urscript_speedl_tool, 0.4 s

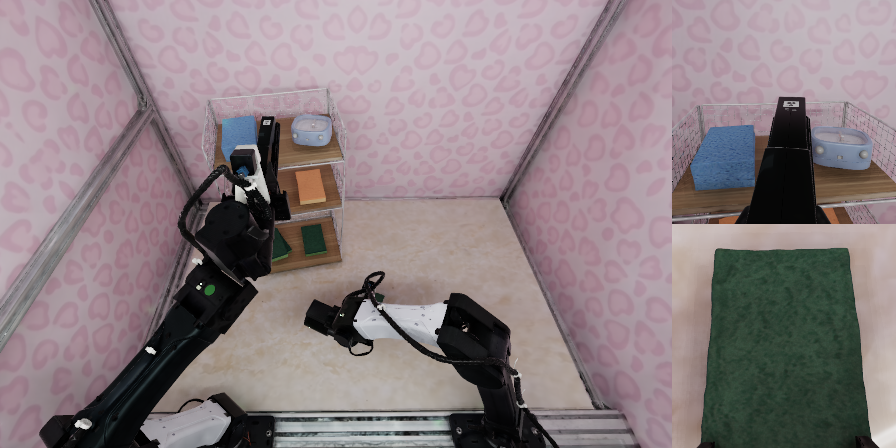R 62 849 369, 23 83 51, 91 0 -41, 57. L -134 383 446, -4 -12 99, 100 -1 4, 26. Camera 894, -1 77 64, 100 1 0

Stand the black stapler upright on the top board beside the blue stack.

speedl(in_tool([0.033, -0.105, 0.022, 0.20, 0.10, -0.27]), a=5) # right
rq_move(208) # right
speedl(in_tool([0.018, -0.028, 0.091, 0.23, -0.22, 0.03]), a=5) # left
rq_move(255) # left
